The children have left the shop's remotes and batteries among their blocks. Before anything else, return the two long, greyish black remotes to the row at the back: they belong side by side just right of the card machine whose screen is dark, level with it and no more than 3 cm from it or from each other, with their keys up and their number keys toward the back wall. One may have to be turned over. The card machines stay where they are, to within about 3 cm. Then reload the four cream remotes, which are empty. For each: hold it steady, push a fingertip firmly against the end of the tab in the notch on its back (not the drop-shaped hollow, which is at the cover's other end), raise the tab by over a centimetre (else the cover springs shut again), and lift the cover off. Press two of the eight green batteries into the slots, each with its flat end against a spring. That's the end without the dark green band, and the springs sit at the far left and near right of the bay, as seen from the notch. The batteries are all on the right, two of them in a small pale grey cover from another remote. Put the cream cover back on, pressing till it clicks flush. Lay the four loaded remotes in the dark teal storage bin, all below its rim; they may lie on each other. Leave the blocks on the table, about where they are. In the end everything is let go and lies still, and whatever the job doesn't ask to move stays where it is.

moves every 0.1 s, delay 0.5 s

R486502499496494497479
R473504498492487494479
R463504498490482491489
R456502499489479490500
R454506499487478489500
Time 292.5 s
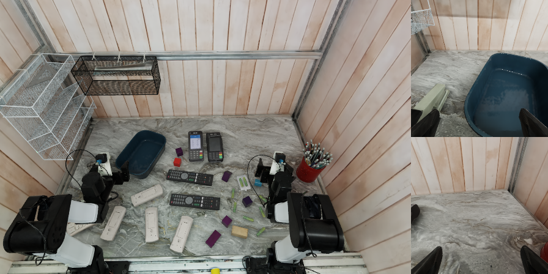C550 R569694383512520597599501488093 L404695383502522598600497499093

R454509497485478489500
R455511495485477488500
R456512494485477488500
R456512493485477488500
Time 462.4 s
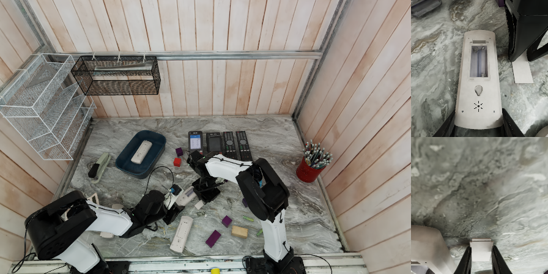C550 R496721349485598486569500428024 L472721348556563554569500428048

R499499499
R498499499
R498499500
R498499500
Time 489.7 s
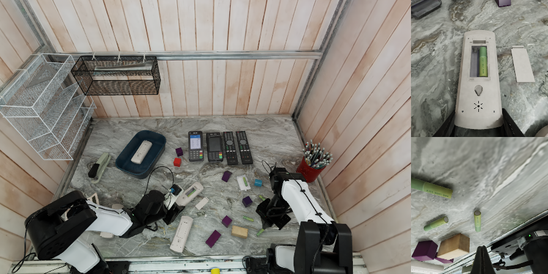C550 R553711318480595478563495422000 L472721348557563554569500428048

R501503505505499500500
R501501505505498500500
R500499504505498500500
R500498503505499500500
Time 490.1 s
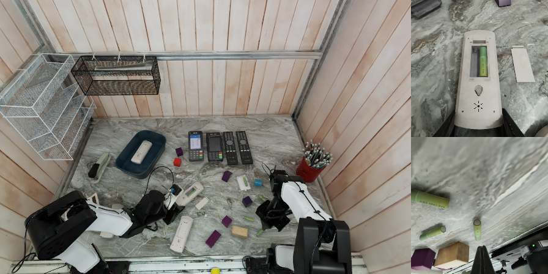C550 R553714318480596479563496422000 L472721348557563554569500428048

R500498503504499500500
R500498503504499500500
R500497503504499500500
R500498502503499500500
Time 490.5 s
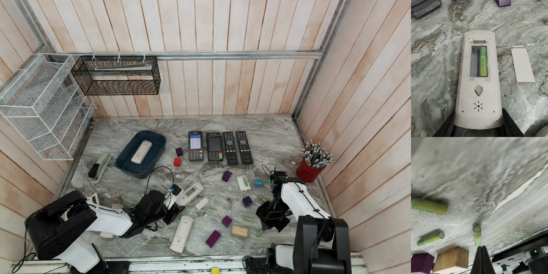C550 R554716318480596479563496422000 L472721348557563554569500428048

hold
hold
hold
hold
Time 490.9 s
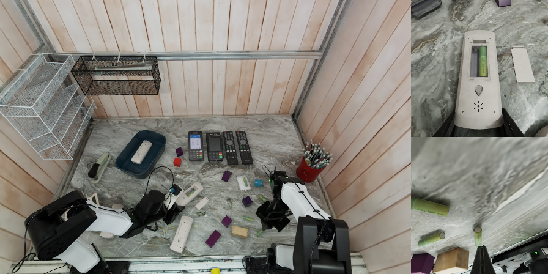C550 R554716319480596481563498423000 L472721348557563554569500428048

R497489499501500501522
R494477497502499501522
R493478496502499501514
R493483497
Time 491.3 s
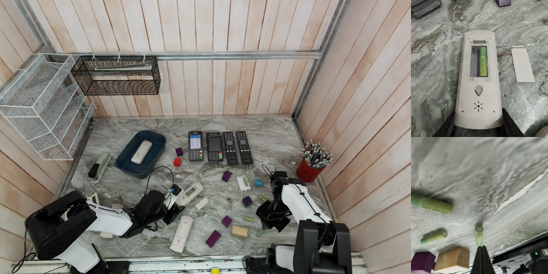C550 R554716319480596483564499423000 L472721348557563554569500428048

R493493494
R493497495497502501500
R494503497
R495508497
R495511498
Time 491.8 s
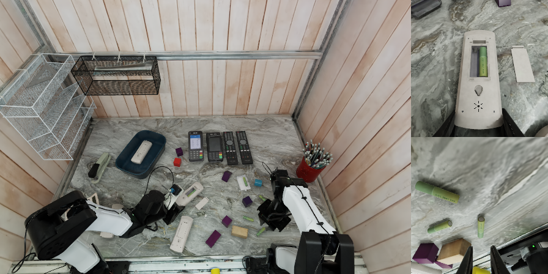C550 R553711319481597486565502424021 L472721348557563554569500428048

R495511500
R496510502
R496510502
R496510502
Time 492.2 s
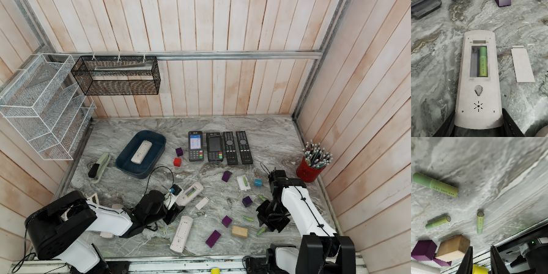C550 R552711318481597485566501425021 L472721348557563554569500428048

R496509502500501501500
R496506502
R497504502
R497502502
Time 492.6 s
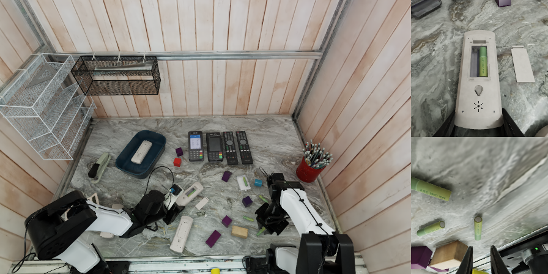C550 R552715317481597484565500424021 L472721348557563554569500428048

R497501501
R497501500
R497501500
R497500500
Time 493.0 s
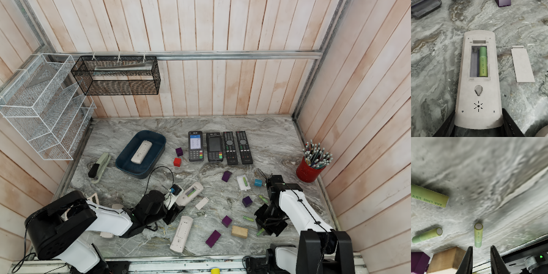C550 R552717317482597485566501425021 L472721348557563554569500428048

R498500500
R498500500
hold
hold
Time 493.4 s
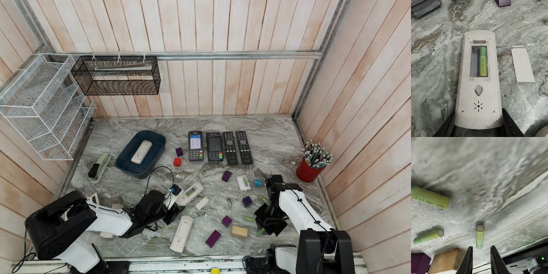C550 R552718317482597485566501424021 L472721348557563554569500428048

hold
hold
hold
R503485502500501500500
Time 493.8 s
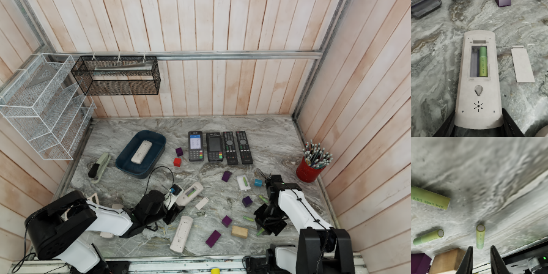C550 R551718317481597485565501424021 L472721348557563554569500428048

R506469504501502500500
R506470505
R505479503
R504492496
R505497497
R505503500499500500500
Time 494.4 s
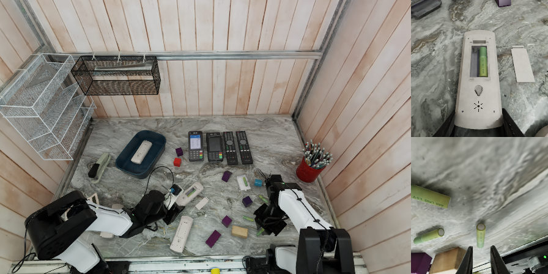C550 R551716317481597484564500424021 L472721348557563554569500428048

R505508501
R504511502
R503511501
R503510503
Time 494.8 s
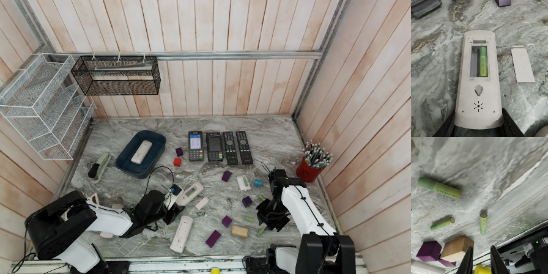C550 R552711319480597486563502422021 L472721348557563554569500428048

R503509503
R504510503
R504510503
R503507503
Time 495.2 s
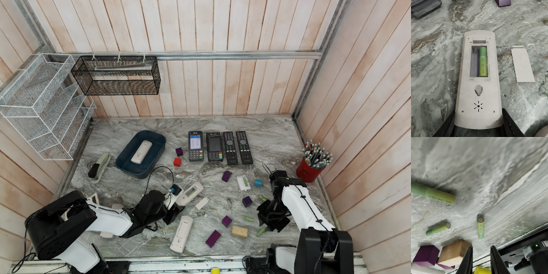C550 R553713319480597484562500422021 L472721348557563554569500428048

R503504503
R503501502
R502501501
R502500500
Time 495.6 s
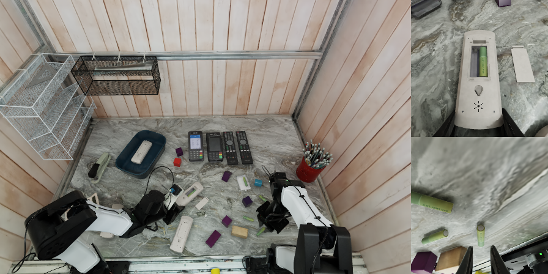C550 R553716319480597485562500422021 L472721348557563554569500428048

R502500500
R502500499
R502500499
hold
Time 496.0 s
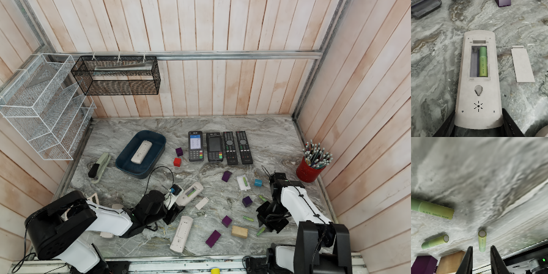C550 R553718320480597485562501422021 L472721348557563554569500428048

hold
hold
hold
R500503500
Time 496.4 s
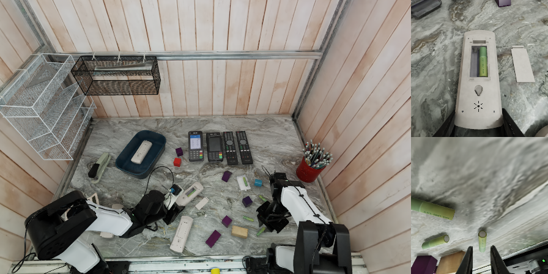C550 R553718320480597486563502422021 L472721348557563554569500428048

R500506500
R501507501
R501508502500499500500
R501509503
R501509503
R501507503
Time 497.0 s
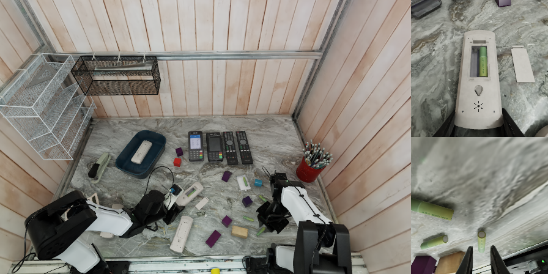C550 R553718319480597485563502422021 L472721348557563554569500428048

R501504503
R500502503
R500501502
hold
